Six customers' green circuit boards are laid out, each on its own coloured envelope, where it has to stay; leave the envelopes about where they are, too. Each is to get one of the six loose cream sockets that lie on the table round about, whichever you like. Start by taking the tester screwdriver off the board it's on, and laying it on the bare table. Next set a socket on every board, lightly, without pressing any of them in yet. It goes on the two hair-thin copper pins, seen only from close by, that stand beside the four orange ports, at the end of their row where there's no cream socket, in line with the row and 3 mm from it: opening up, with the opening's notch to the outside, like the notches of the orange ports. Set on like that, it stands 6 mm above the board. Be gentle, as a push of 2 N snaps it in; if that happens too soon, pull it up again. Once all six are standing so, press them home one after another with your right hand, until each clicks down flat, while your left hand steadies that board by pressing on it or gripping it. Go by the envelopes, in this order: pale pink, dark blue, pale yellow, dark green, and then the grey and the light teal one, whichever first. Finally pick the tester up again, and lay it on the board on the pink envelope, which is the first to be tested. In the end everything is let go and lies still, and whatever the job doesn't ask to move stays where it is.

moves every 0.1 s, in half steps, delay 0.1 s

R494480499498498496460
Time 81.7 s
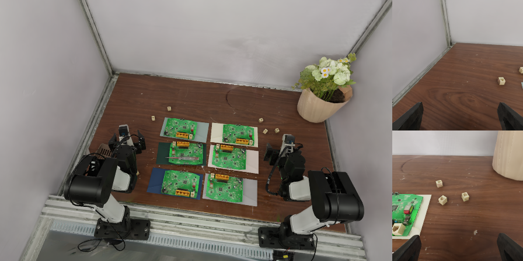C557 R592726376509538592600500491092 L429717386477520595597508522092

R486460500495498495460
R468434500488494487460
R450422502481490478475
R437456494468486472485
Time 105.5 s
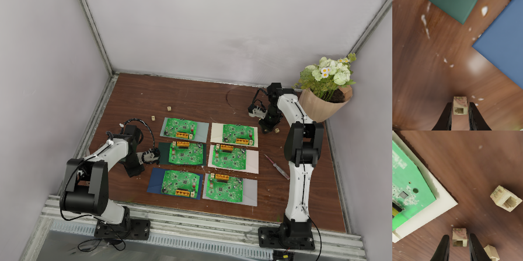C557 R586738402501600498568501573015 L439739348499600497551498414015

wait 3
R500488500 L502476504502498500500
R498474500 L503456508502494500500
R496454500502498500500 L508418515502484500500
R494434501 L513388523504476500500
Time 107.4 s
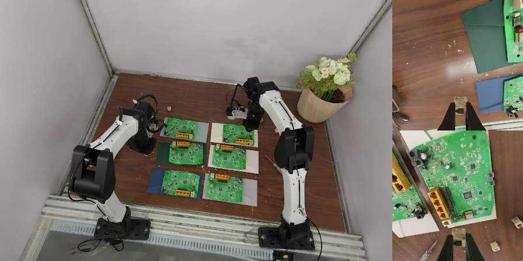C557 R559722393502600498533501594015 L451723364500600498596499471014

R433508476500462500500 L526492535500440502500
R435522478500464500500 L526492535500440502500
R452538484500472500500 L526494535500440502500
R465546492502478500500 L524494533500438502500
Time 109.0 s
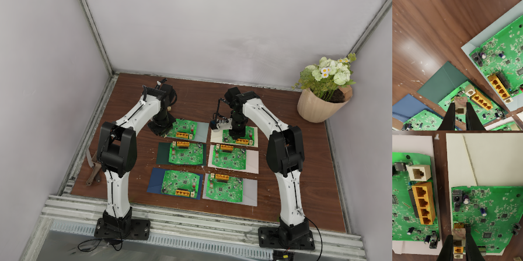C557 R546730389502600498511502599015 L469723387503600500571498571015

L519498526497440504500
L521498526497442504500
L521508524495442505500
L519514522495444505500
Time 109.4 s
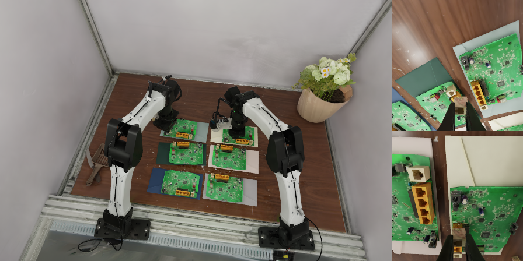C557 R546729389502600499511501599015 L473722393503600501549497587015

L509514511495456505500
L505518505495466505500
L502518502497474504500
L505520505497478504500
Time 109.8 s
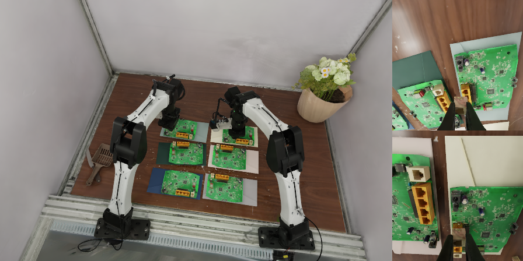C557 R546729389502600499510501599015 L475725396503600500529499596015

L507522505499482504500
L507522509499484504500
L507518511500486504500
L505518511500486504500
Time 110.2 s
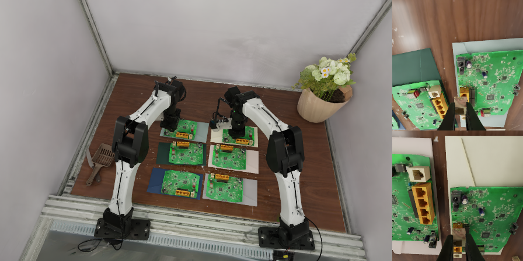C557 R546729389502600499510501599015 L476728396502600499522500598015

L505516511500488502500
L503510510502492502500
L503504508
L501502506
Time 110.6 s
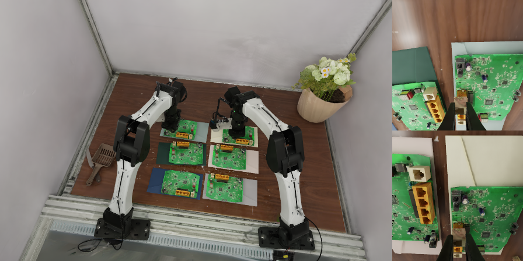C557 R546729389502600498510501599015 L477730397503600500517500598015

hold
hold
hold
R502504498 L500506500
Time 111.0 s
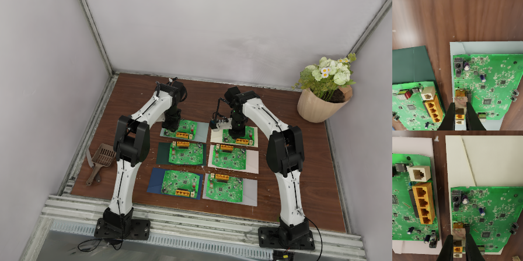C557 R546729389502600498510501599015 L477730397503600500517500599015

R502508498 L500510498
R502512498 L500514498500498504500
R501518496 L500518498
R501522496 L495522495
